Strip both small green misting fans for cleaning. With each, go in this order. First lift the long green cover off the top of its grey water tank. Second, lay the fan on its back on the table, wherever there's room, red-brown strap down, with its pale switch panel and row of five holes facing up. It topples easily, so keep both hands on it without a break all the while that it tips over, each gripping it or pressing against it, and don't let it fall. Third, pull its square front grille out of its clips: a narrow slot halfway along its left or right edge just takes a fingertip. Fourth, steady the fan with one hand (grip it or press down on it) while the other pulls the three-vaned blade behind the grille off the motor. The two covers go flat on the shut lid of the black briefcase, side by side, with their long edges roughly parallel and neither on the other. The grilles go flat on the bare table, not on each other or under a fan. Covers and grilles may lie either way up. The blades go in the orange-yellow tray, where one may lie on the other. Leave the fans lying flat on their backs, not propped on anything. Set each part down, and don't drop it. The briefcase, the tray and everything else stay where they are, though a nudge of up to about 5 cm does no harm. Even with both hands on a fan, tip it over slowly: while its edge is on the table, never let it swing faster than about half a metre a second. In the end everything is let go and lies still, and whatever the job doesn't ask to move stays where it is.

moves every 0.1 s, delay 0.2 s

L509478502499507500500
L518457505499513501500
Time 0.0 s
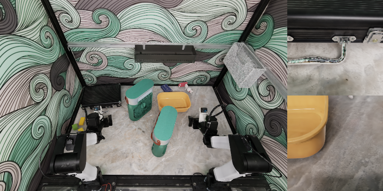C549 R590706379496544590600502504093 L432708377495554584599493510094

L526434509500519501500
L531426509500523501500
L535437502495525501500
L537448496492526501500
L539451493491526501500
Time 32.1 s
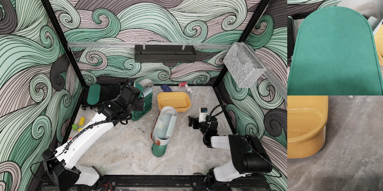C549 R590706379496544590600502504093 L482648370508561579600499490088

L473498527503501497500
L474501529502501497500
L475503531502501497500
L477507533502502497500
L477506533503502497500
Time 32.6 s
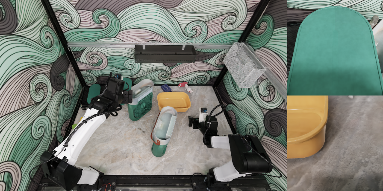C549 R590706379496544590600502504093 L467648380504561579600497497088

L477504533504502497500
L478508532504501498500
L480512532504501499500
L481514532504501499500
L482519533504501499500
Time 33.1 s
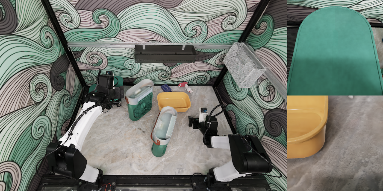C549 R590706379496544590600502504093 L455654392500562578600496503088

L483524533503501500500
L484527532503501500500
L486530532503501501500
L486532532503500501500
L487531532503500501500
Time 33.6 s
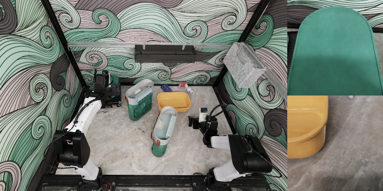C549 R590706379496544590600502504093 L446664403496562578600497507088

L487532531504499501500
L487532530504499501500
L486532530504499501500
L486534528504499501500
L486535526504498501500
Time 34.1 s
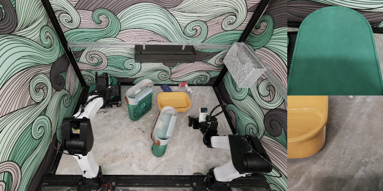C549 R590706379496544590600502504093 L441679414493563577599499510088

L486533525504498501500
L490521518505499501500
L491519514504499501500
L492516511505500502500
L493519510504500501500
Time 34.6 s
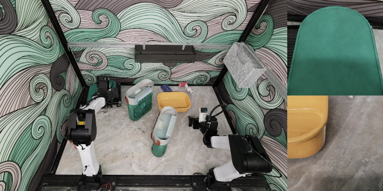C549 R590706379496544590600502504093 L437692421490563577599500513088

L493523507
L493523505
L493518504502500501500
L494515504
L495513503
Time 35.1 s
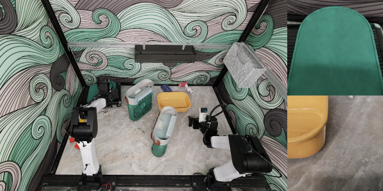C549 R590706379496544590600502504093 L436698424489562578599500514088

L496514502
L496516500
L496516499
L496513499
L496509499
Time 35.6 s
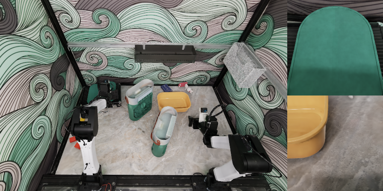C549 R590706379496544590600502504093 L436701425489561578599500514088

L496507500
L496507499
L496507499
L496507499
L498505500
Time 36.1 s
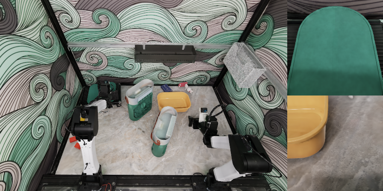C549 R590706379496544590600502504093 L435702425489561579599500514088

L501502500
L502502499
L502502499
L502502499
L501502499
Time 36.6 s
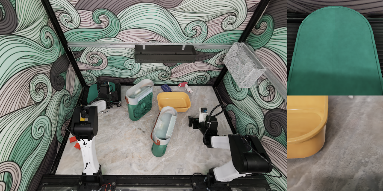C549 R590706379496544590600502504093 L434703425488560579599501514088

L501502499
L501502499
L501502499
L501502499
L501502499
L501502499499500500514
L501502499499500500506
L501502499499500500505
L501502499
L501502499
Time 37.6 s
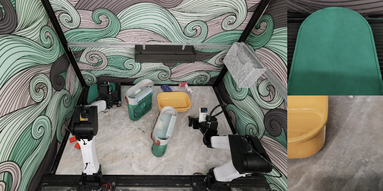C549 R590706379496544590600502504093 L434703425488560579599501514093

L501502499
L501492499
L501482499
L504464487
L509446475
L514435459
L520430450504500500500
L519443450504499500500
